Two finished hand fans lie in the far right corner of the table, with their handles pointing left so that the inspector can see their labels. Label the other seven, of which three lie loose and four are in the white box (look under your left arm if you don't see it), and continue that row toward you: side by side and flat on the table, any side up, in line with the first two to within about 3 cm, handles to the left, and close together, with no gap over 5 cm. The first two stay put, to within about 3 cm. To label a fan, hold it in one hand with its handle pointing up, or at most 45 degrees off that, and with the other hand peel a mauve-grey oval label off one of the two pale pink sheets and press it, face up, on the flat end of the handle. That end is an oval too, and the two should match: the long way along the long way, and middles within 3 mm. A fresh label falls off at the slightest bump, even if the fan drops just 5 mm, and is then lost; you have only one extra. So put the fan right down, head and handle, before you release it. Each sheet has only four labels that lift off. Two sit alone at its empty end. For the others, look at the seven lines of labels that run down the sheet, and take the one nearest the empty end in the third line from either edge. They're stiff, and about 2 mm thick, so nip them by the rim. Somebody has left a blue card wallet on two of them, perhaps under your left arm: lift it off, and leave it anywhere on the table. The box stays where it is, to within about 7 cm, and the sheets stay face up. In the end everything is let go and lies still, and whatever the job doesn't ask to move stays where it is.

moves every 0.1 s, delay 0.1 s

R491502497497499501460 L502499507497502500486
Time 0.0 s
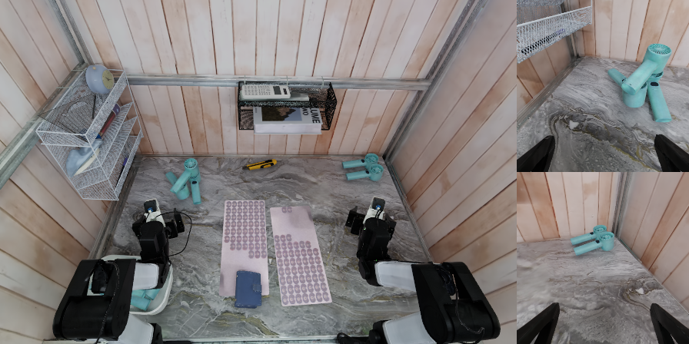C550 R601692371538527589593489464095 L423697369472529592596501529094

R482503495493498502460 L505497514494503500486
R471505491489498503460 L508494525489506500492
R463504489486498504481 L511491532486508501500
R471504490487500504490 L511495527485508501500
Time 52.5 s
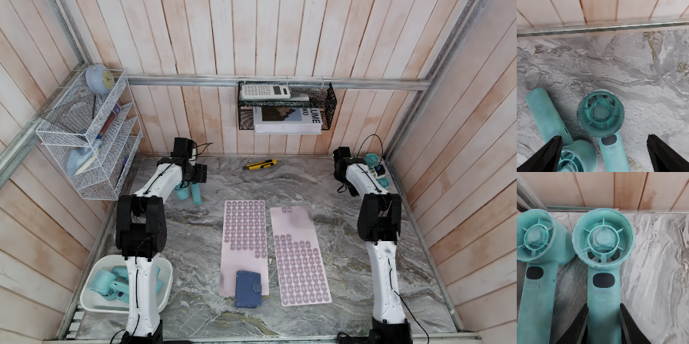C550 R616718414570569519517510402031 L442705417496582557600505499080

R500516499
R500519498497500500490
R499518497497500500490
R500500500500500500490
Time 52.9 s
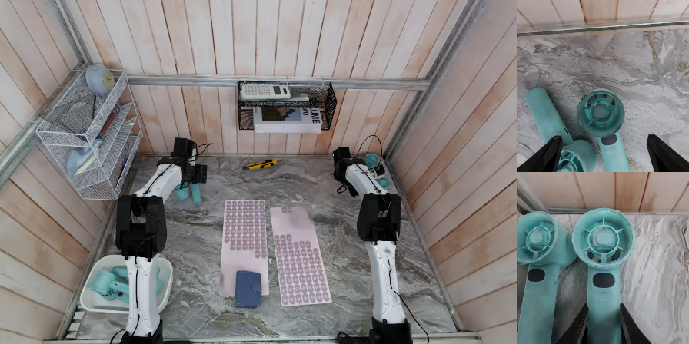C550 R616718414572567520517511402031 L442705417496582556600505499080

R500500500
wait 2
R499502500
R499504500
R499504500
R499504500
R499504500499500500526
R499504500500500500526
R499504500500500500523
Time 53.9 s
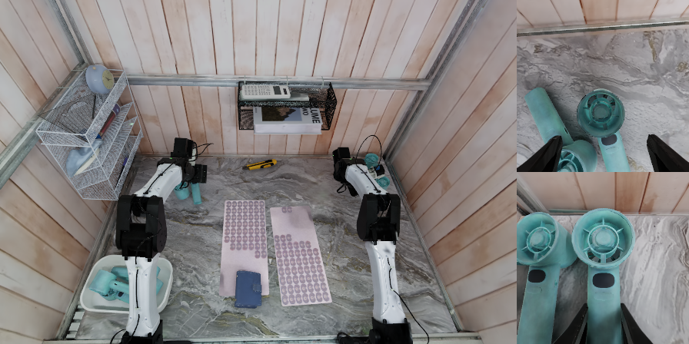C550 R616718415572567520517511402044 L442705417496582557600505499080

R500505498
R500505497
R500505497
R500494496500500500500
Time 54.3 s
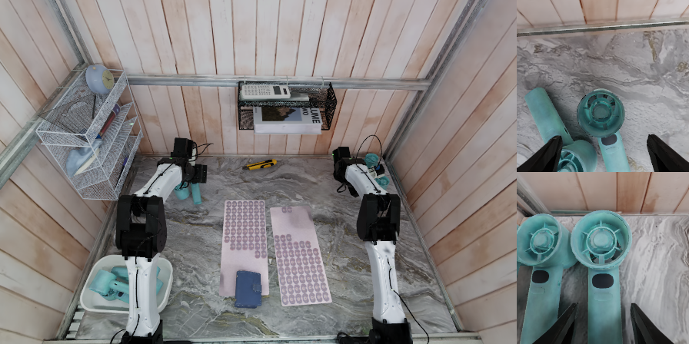C550 R616718415572566520517512402055 L442705417496582557600505499080

R500481496502500500500
R500460495505500500500
R501436496510500500500
R492427493510495502500
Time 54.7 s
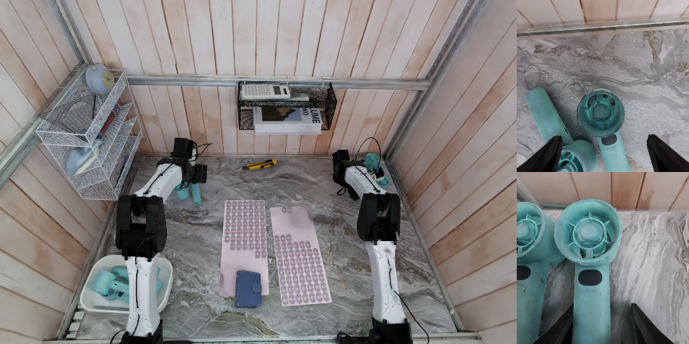C550 R616720412572567518517509402055 L442705417496582557600505499080

R483428488508490504500
R471450483502484506500
R460472483497480507500
R465487491496483506500
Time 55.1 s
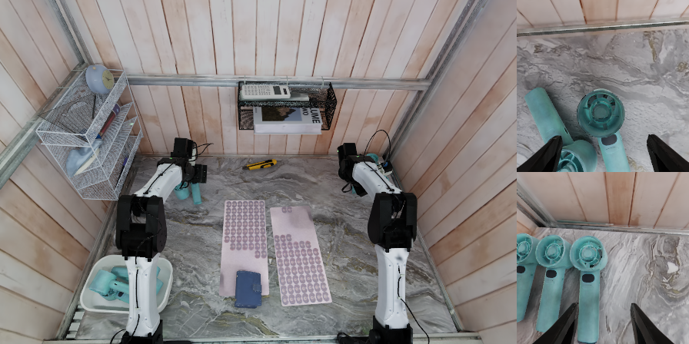C550 R613704406569568525523512403055 L442705417496582557600505499080

R464493490495481507500
R463492487494480508500
R471486488496484507500
R466480490497482507500
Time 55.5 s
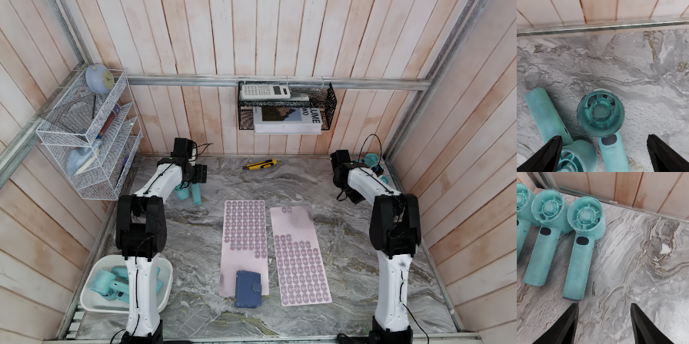C550 R604707399561574527539502408055 L442705417496582557600505499080

R462481488497480508500
R469485487496484507500
R466487486495482507481
R463488484494480508481
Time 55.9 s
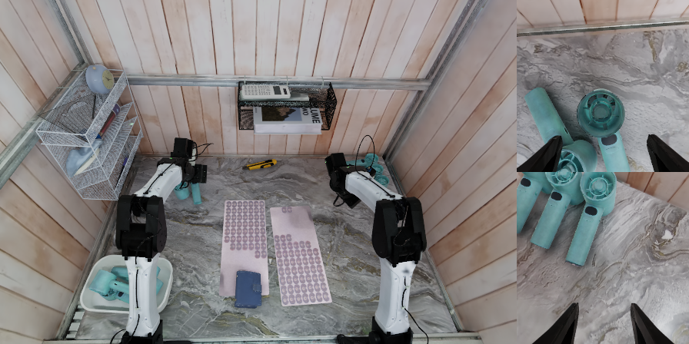C550 R595706395553579531552498415051 L442705417496582557600505499080

R470489485495484507490
R465487484495482508500
R463487482494480508500
R469488483495484507500
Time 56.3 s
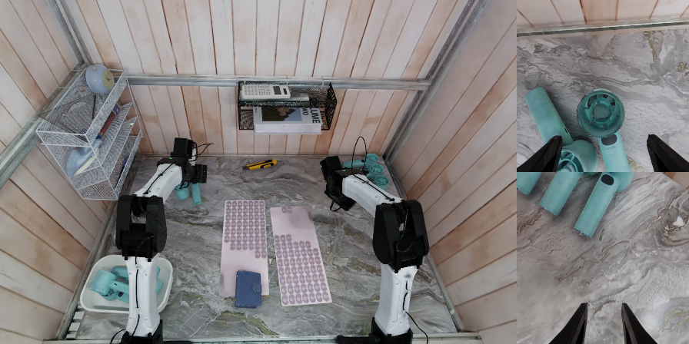C550 R587707390544584531565494424037 L442705417496582557600505499080

R465488482494482508500
R463490480493480508500
R470490481494484507500
R466490479493482508500
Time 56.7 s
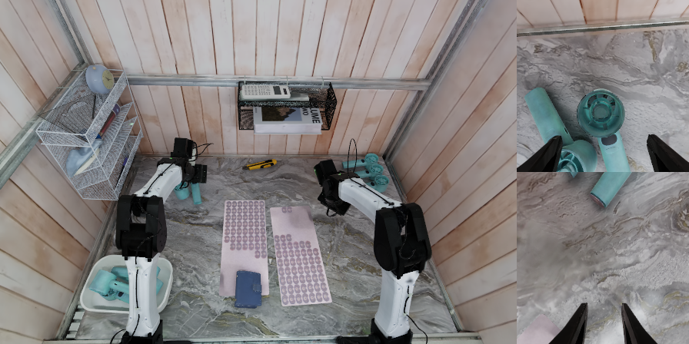C550 R578708384535589531576492436037 L442705417496582557600505499080

R463490477492480508500
R470489481494484507500
R466490477493482508500
R463491475492481509500
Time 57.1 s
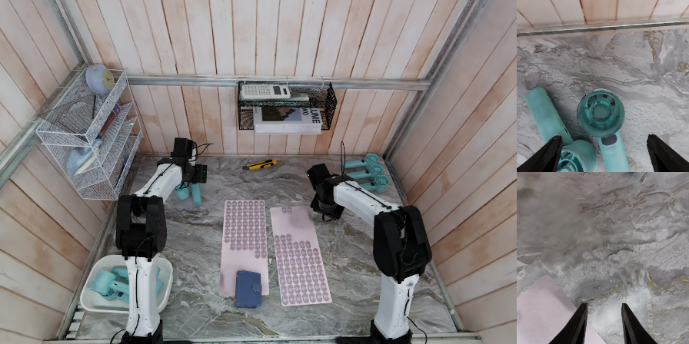C550 R569709379527592528586491449037 L442705417496582557600505499080

R470490478493484508500
R466490477492482508500
R464491474491480508500
R470490478493484508500
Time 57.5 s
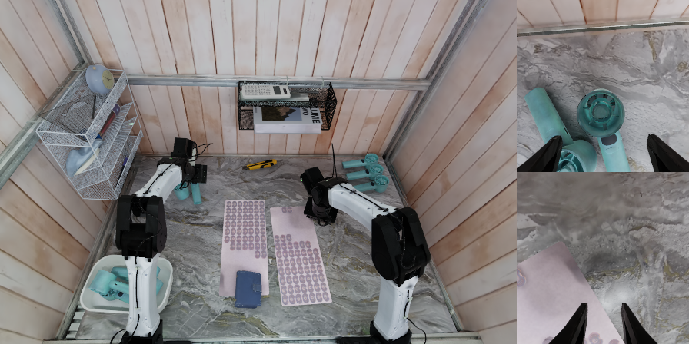C550 R561710373519596523593491464037 L442705417496582557600505499080

R466490475492482508500
R464490473491481509500
R470489477493484508500
R466490475492482509500
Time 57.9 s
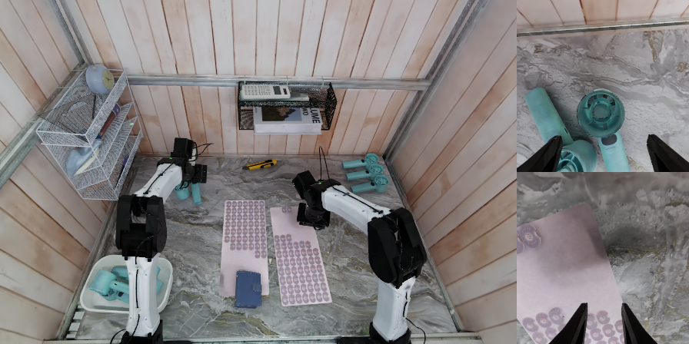C550 R552712367511598516598492480037 L442705417496582557600505499080

R466490476491482509500
R470490478492484508500
R469492483492485508500
R472495488493487507500
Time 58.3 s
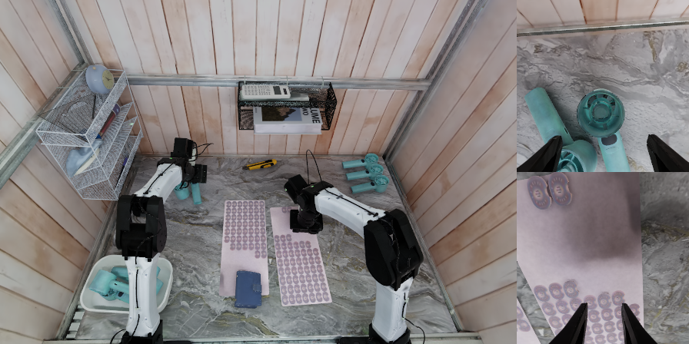C550 R545712361505599509600495495037 L442705417496582557600505499080

R474499490493489506500
R477502489493490505500
R482503492494492504500
R486501497496495504500
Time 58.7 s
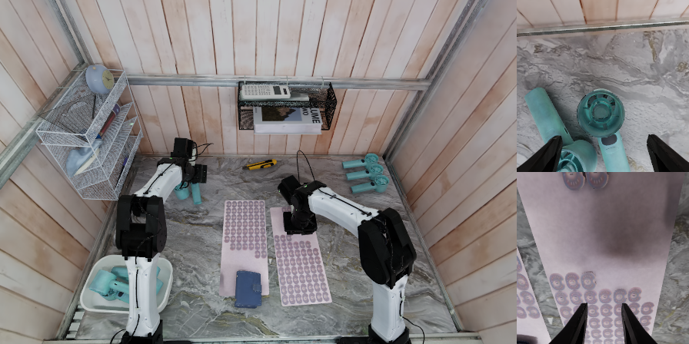C550 R539713359501600505600498504037 L442705417496582557600505499080

R488501501497497504500
R488501502498497504500
R488501503498498504500
R488501504498498503500
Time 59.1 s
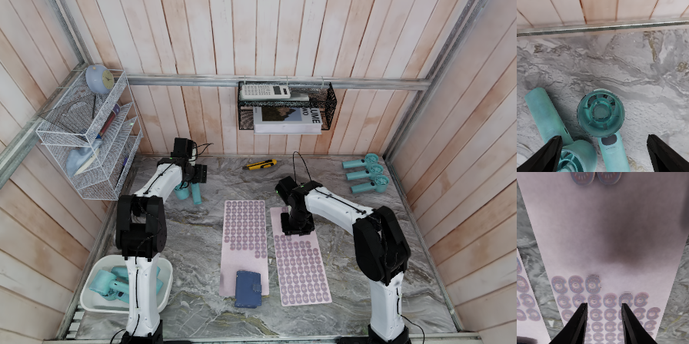C550 R538715359501600503600499506037 L442705417496582557600505499080

R489498503499498504500
R491497501499498504500
R492495498499498504500
R492495498499498504500
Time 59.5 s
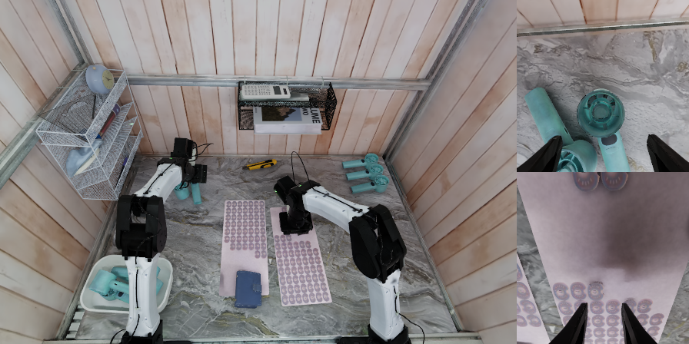C550 R537716361501600502600499506037 L442705417496582557600505499080

R492495498499498504500
R492495498499498504500
R493495499499498503500
R494495500
R496496500
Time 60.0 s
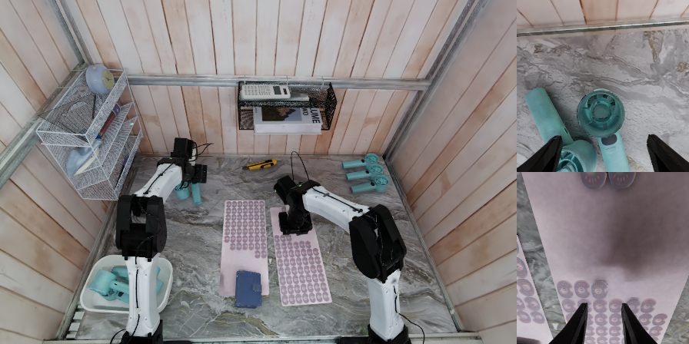C550 R535716360499600502600501507037 L442705417496582557600505499080

R499498498
R501500497
R502500498
hold
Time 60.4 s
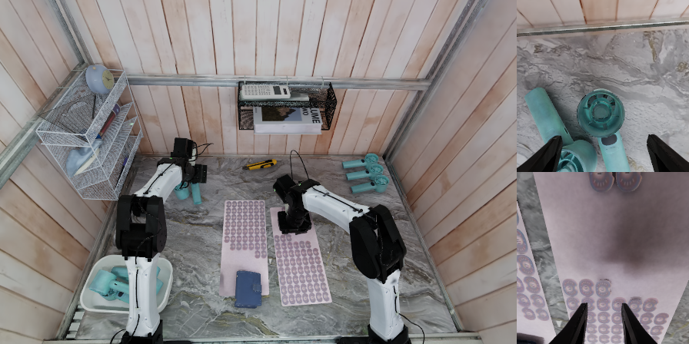C550 R535715360498600502600502508037 L442705417496582557600505499080

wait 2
R500502500 L499502502
R499504499501500499500 L498504504
R499504499 L498505505500499500500
R498506499 L497507507
R499508500 L497509508
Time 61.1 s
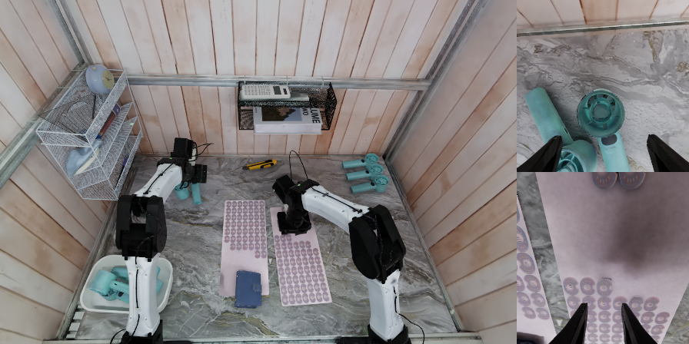C550 R534715360498600501600502509037 L442705417496582557600505499080

R500509501501500499500 L497510509500498500500
R501510500 L496512511
R501511500 L496515511
R501510500 L496514510
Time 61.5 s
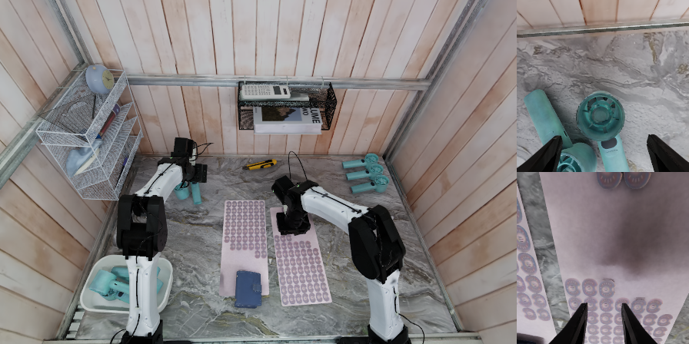C550 R534716360498600502600502509037 L442706418496582557600505499080

R501510501 L496515510
R501511501 L495514511
R502511500 L495512511
R502512500 L495513511
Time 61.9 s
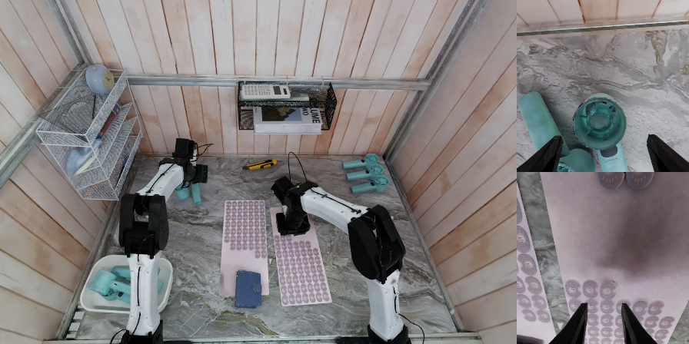C550 R533716360497600502600502510037 L442708420496583556600505499080

R503513500499501497500 L495514511499498500500
R502512500 L495514511
R502513500 L495515510
R502511501 L495517507
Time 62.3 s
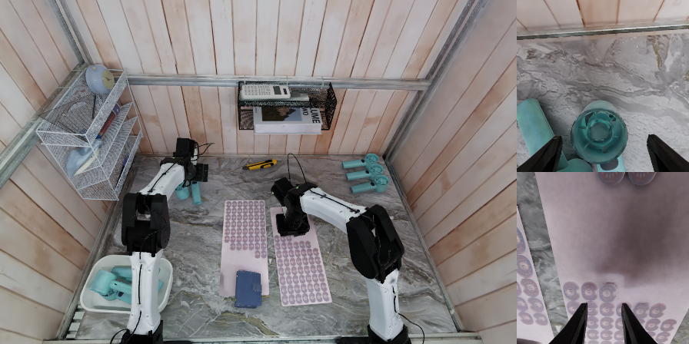C550 R533718360498600502600502510037 L442709422496582557600505500080

R502510502 L495516506
R503510502 L495517506
R503511502 L495518507
R503511501 L494516507
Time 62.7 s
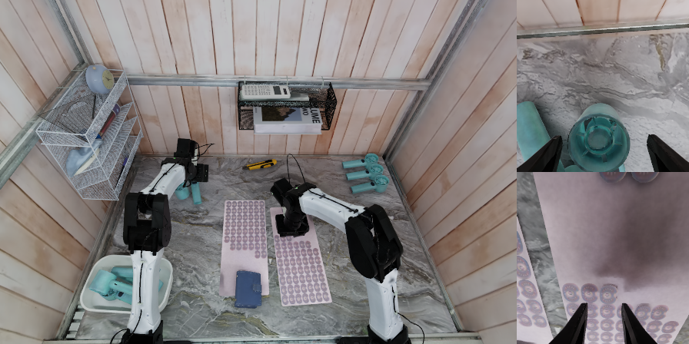C550 R533718360498600502599502510037 L442711423496582557600505500080

R503511501 L495515506
R504511500 L495512504
R504511500 L495510504
R504510500 L495509504
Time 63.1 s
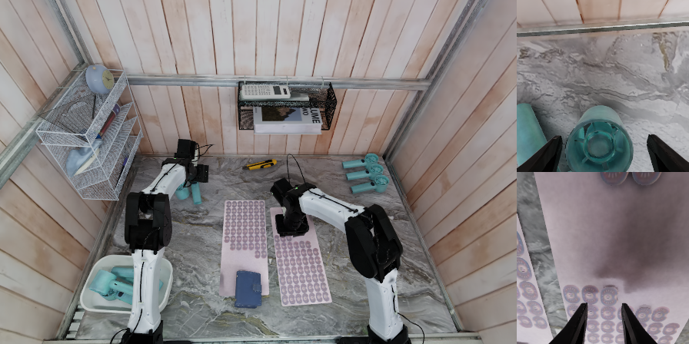C550 R533718360498600502599502510037 L442713424496583556600505500080

R504510500 L496509504
R504509500 L496509503
R502505501 L497508501
R501502501 L498504500
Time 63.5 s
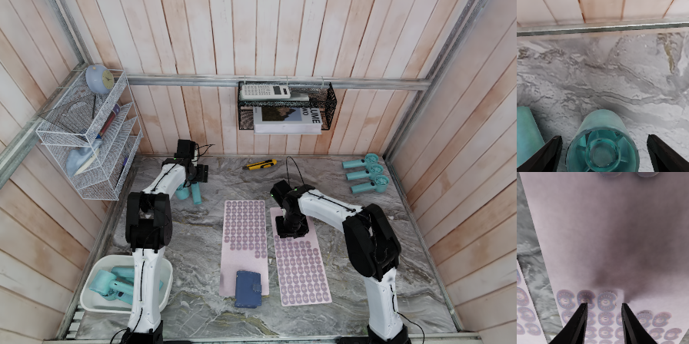C550 R534721359499600501600500510037 L441715425495583556600505501080

hold
hold
hold
hold
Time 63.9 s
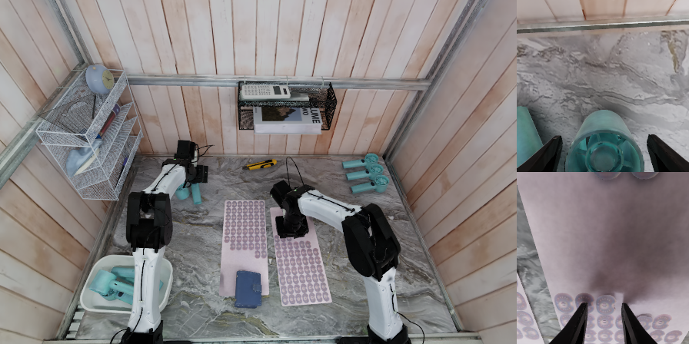C550 R534721360500600502600500509037 L440715425495583556600505501080

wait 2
R500502500499499499500
R500505500
R500506500498500499500
R500504500
R499502501
R499502501
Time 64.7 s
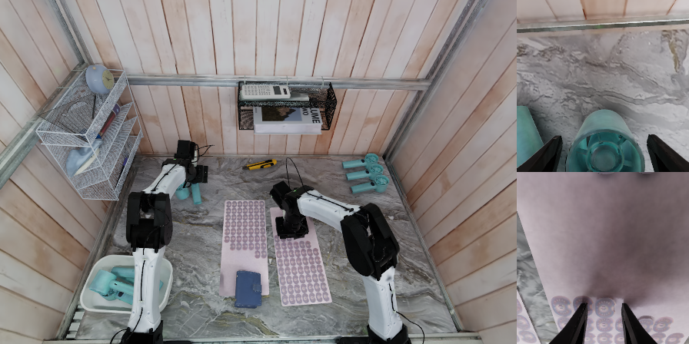C550 R534722360501600501600499509037 L440715425495583555600505501080

hold
R499502501
hold
R499502501
hold
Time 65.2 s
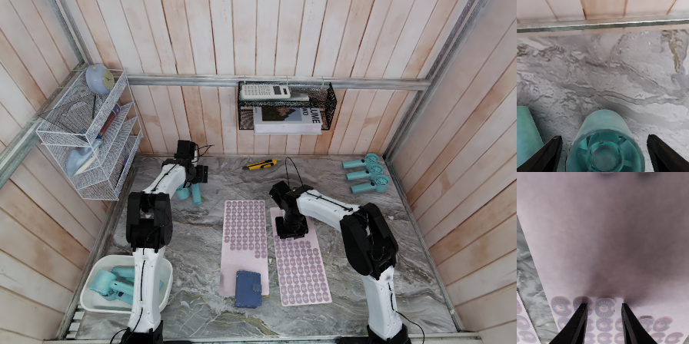C550 R534722360501600500600499509037 L440715425495583555600505501080

R500500500
hold
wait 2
R500500500500500500479 L500497500500500500460
R500500500500500500479 L500495500500500500460
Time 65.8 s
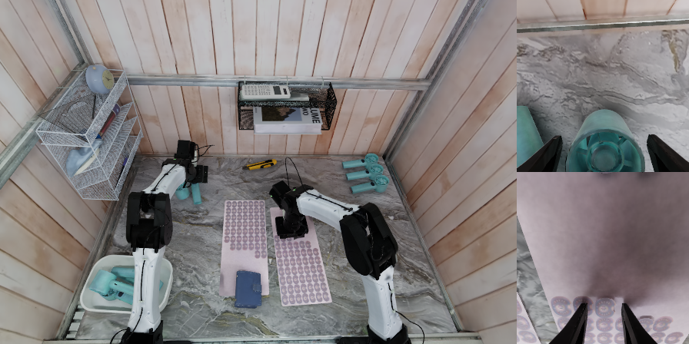C550 R534722360501600500600499509033 L440715425495583555600505501071

R503500500500500499488 L500495500500500500460
R503500499 L500496501501500500460
R503500499 L500496501501500500460
R503500499 L500495502501500500460
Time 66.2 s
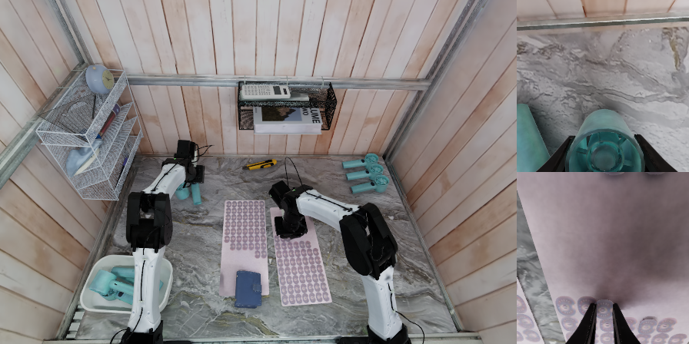C550 R533722360500600500600500509019 L440715424495584554600505501054

R503495499501500499500 L500495502
R503490499502500500500 L500495502
R502484499503500501500 L500486498503500500490
R502478499504501502500 L500476495504500500490
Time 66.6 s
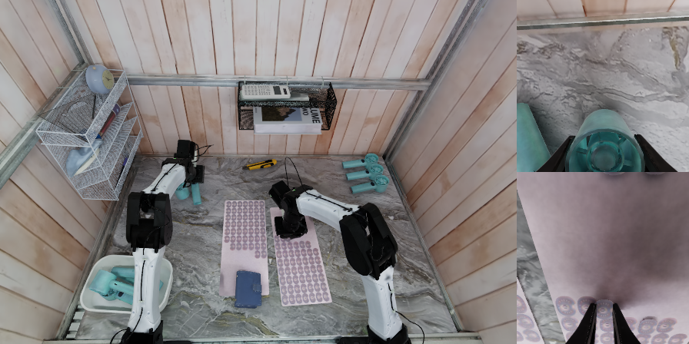C550 R533722360500600500600500509019 L440715424495584554600505501054

R499471498506502503500 L502464489504500499490
R495464498507504505500 L503452484504499498490
R488456500509506508500 L511442479501497494490
R483451500509508511500 L519438474497496490490
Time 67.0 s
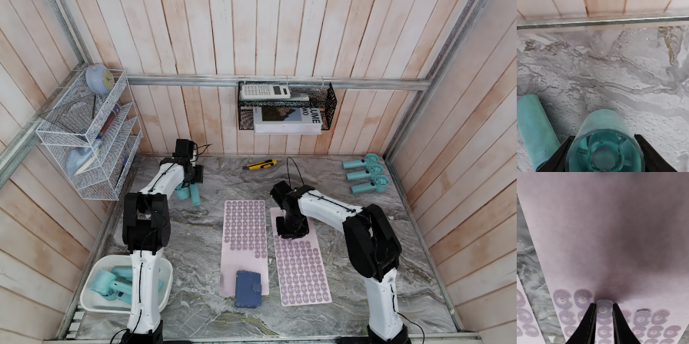C550 R534720359500600502600500507019 L440710421495584554600505502054

R479449497510510512500 L528446469491494485490
R477448495509511513500 L534454465487493482490
R475447494509512514500 L542465460484493480490
R475447494509512515500 L545475454481493479490
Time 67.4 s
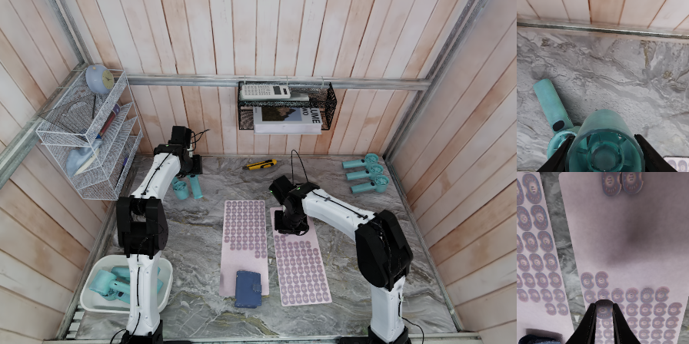C550 R530709359494599511600506498019 L444695416499587549599495510054

R475446495509512516500 L544484452479492478490
R474444496510512516500 L542487452478492478490
R474442497510512517500 L541491454478491478490
R473441498511513517500 L542494454478492478490
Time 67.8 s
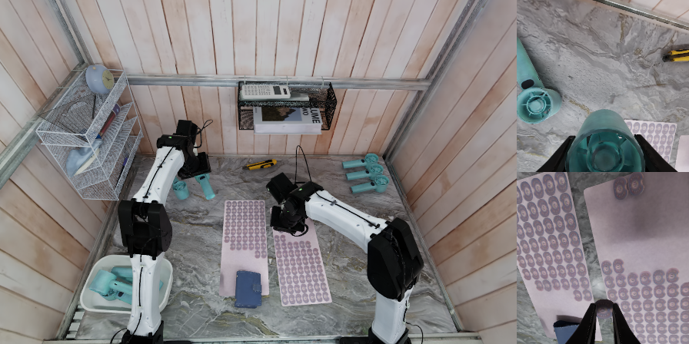C550 R524700357487598518598515488019 L455689406513592536596479520054

R474439499511513517500 L544499454477492478490
R474437500512513517500 L545500454477492477490
R475436500512513517500 L545499455478492477490
R477437500512513516500 L544498454478492477490
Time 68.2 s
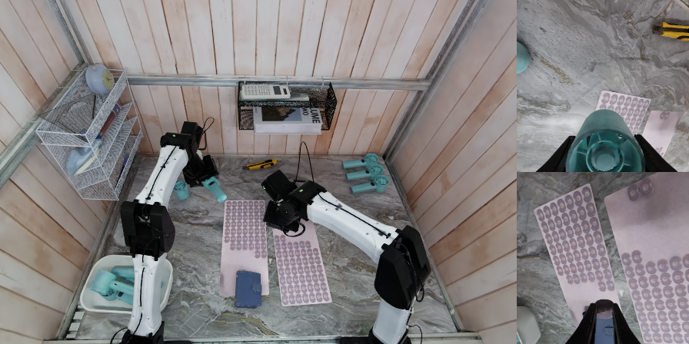C550 R518689355480594526594526478019 L465689396527594521588467533054

R478437499512513516500 L544497453478491477490
R479437499513514516500 L544491454480491476490
R480439498512513516500 L545492456481491476490
R482442499512512515500 L544495460483492476490
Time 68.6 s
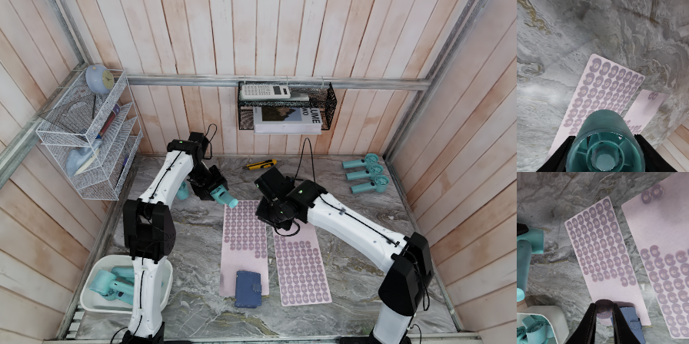C550 R511679355475590536588537470019 L474693385542591505578461549054

R488450500510510513500 L536494471488494480490
R489457501508508511500 L532498477490495483490
R490461501507507510500 L528498480491496484490
R488463501507506509500 L526499480492496485490
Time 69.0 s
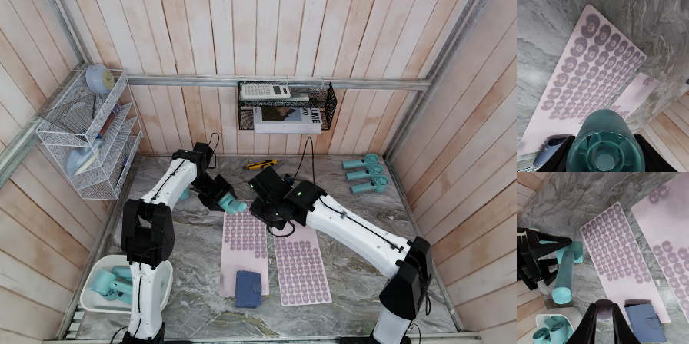C550 R507672354473586543583544465019 L482696378554584498568457559054

R489469500506504508500 L523496481493498487490
R490481500505503506500 L521493483495498488490
R491489501503501504500 L519491485496499489490
R491493502502501503500 L518491484495499490490
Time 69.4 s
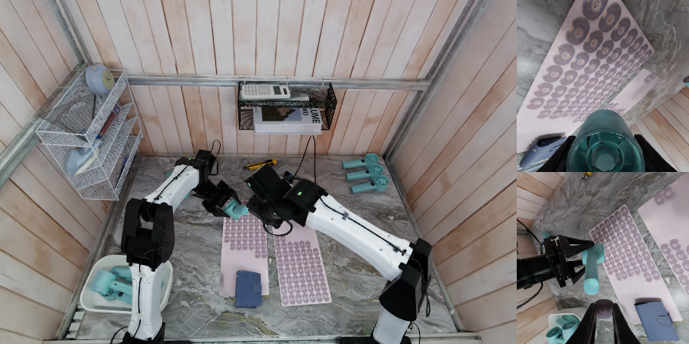C550 R504667354472584547580548463019 L486700375560580495563456564054

R490494503502500502500 L517491485495500490490
R489493503502500503500 L515490485496500491490
R489490502503499503500 L513489486496501492490
R490490502503499503500 L511488486497501493490
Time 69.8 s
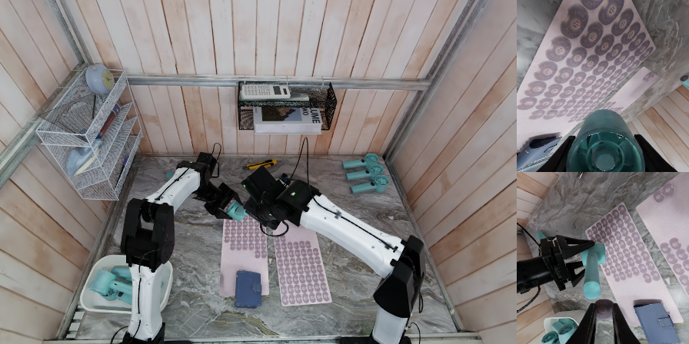C550 R503671355474585545581545461019 L487701374563578495560456566054

R491487502503499504500 L511486487498501493490
R492486502503499504500 L510486487497501494490
R493483501504500505500 L510486486497502494490
R494483501504500505500 L509488488497502495490
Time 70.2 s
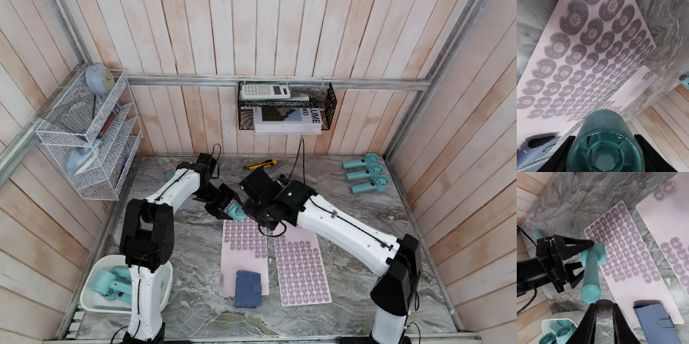C550 R502672355475586544581544461019 L489700373564576495559454566054

R494483501504500505500 L506492490497501496490
R494483501504499505500 L502497493497500498490
R494483501504499505500 L500501496
R495484502503500504500 L499502498
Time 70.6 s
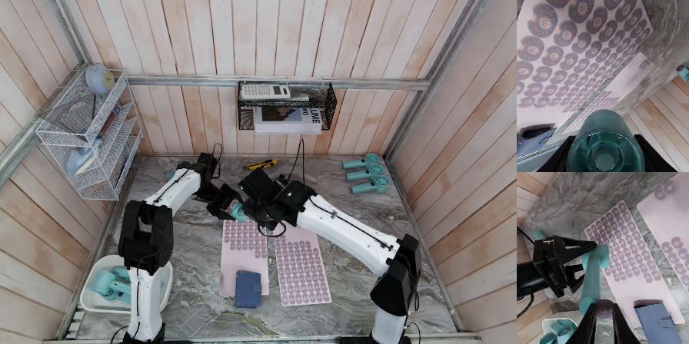C550 R502672355474586545581545462019 L490698371567574493558453566054

R496485502503500504500
R498488501502500503500 L499502500
R501495499 L499501501
R502498498 L499501501
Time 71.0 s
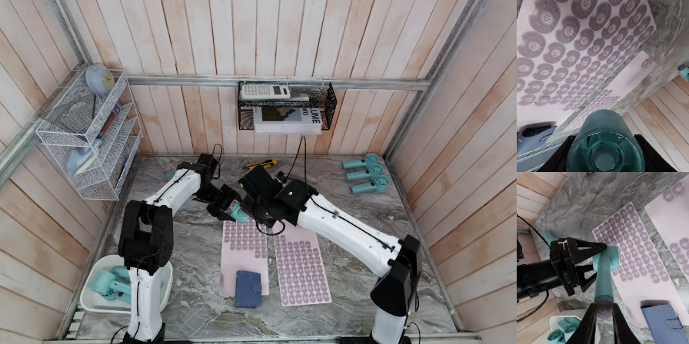C550 R500669356471584547579548463019 L491698371567574492558454567054

R502498498 L499501501
R502499499
R502501499
R502502499
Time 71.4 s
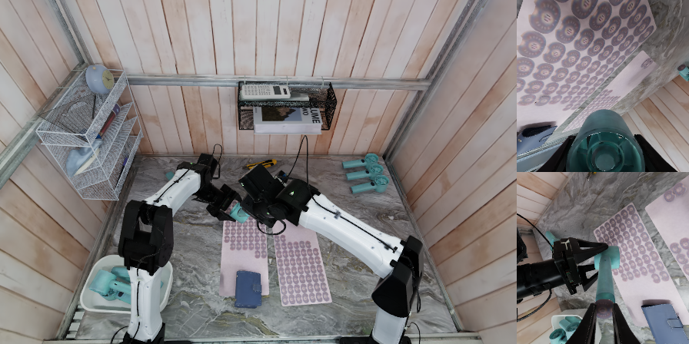C550 R500668355471583547579549463019 L491698371567574492558454567054

R501503499
R501503499
R501503499
R501502499
R501503499
R501502499
R501502499
R501502499
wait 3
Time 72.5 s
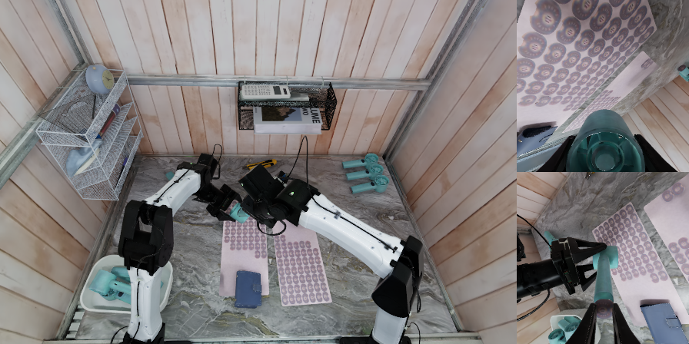C550 R501668355471583547579548463019 L490698371567574493558454567054

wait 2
R498502501
R496504501
R496506501500499499500
R496505502
R496505502
R495505502
R495505502
R495505502
R496505502
R496505502
R496504502
R497505502
R497505502
R498503502
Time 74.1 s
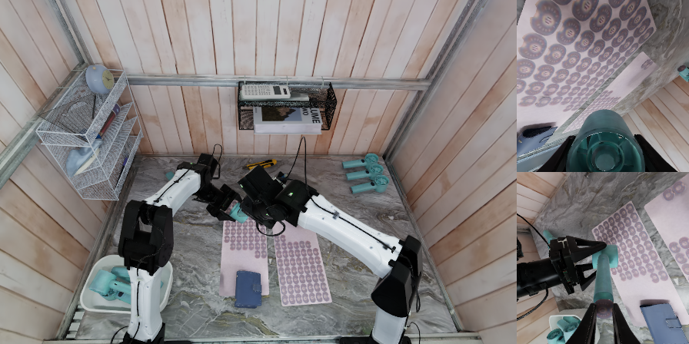C550 R500669355471584547580548463019 L490698371567574493558454567054

hold
hold
R500497501
R500497500
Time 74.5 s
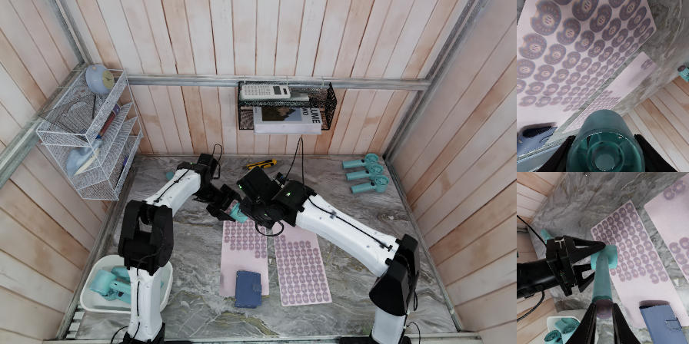C550 R500670355472584546580547463019 L490698371567574493558454567054

R500497500
R500497500
R500497500
R500498500
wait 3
R500502501
R499505501499500499500
R499505501
R499505501
R499505501
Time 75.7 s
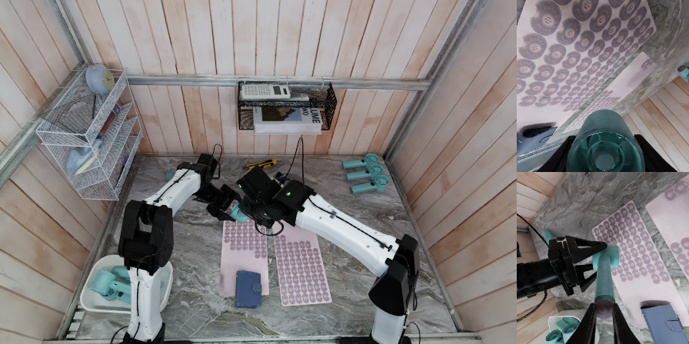C550 R499670356472584547580547464019 L490698371567574493558454567054

R499504500
R500503500
R500502500
hold
